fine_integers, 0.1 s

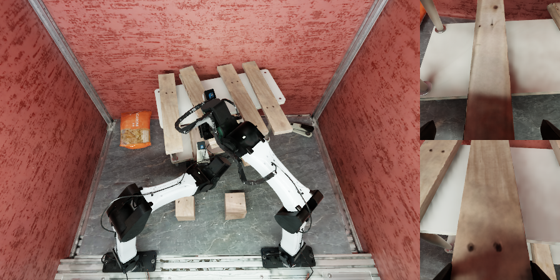R 396 -21 388, 78 25 -58, 31 -95 1, 65. L 374 19 149, 82 15 -55, 17 -99 -1, 92. Camera -99 -18 1005, 56 0 -83, -3 -100 -2
39645,-2144,38849,-26417,-4291,-13711,6536,37433,1923,14922,-26817,-2194,-14438,9239

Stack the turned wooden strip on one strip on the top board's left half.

39582,-2034,39275,-26289,-4252,-13898,8580,37293,2100,14710,-26781,-2176,-14360,9278
